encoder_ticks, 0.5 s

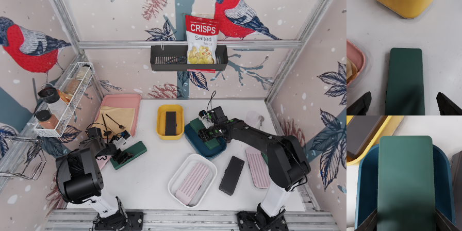R joints 27 104 73 -27 -2 -4, 400 -95 99, 45 28 -85, 51 -86 -1, 68. L joints 23 94 50 -32 40 71, 318 321 66, 41 -53 -74, -80 -60 -1, 92. Camera -120 63 881, 64 2 -77, 1 -100 -1
2354,3230,2874,1744,2027,2007,68,2306,3112,2612,1679,2506,2861,92

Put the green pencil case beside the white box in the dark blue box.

2365,3319,2767,1925,2046,2022,62,2297,3188,2536,1825,2505,2846,85
